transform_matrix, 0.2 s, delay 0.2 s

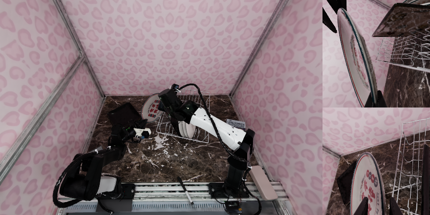R 389 35 304, 79 22 -58, -3 -92 -40, 28. L 337 150 203, 70 -71 -5, -32 -25 -91, 5. Camera -115 55 876, 64 0 -77, -1 -100 -1
right matrix: 0.615 -0.034 0.788 0.389 -0.335 -0.916 0.222 0.035 0.714 -0.400 -0.575 0.304; gripper: 0.028
left matrix: -0.635 -0.321 0.703 0.337 -0.657 -0.254 -0.710 0.150 0.406 -0.912 -0.050 0.203; gripper: 0.005

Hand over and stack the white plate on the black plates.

right matrix: 0.660 -0.023 0.751 0.325 -0.260 -0.945 0.200 -0.015 0.705 -0.327 -0.630 0.330
left matrix: -0.594 -0.350 0.724 0.341 -0.706 -0.204 -0.678 0.161 0.385 -0.914 -0.126 0.185; gripper: 0.000
